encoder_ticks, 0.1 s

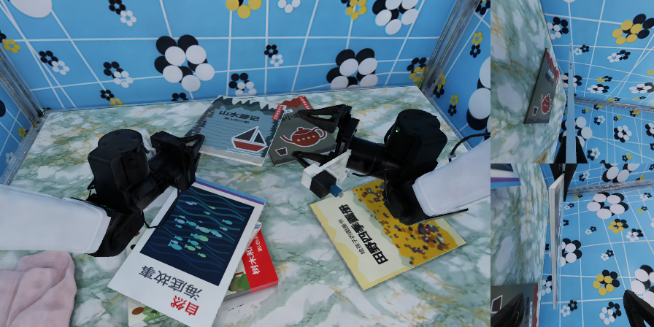R joints 8 112 40 70 -49 -86, 416 -121 150, 55 83 -2, 9 -4 100, 93. L joints -24 107 43 53 8 -90, 438 76 137, 82 -53 -20, 18 -9 98, 6. Camera 21 3 542, 65 -2 -76, -7 -100 -3
2138,3323,2506,2845,1491,1074,93,1770,3260,2537,2654,2134,1026,6

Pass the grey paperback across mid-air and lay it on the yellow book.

2141,3326,2505,2842,1491,1077,93,1768,3247,2539,2691,2133,1023,0
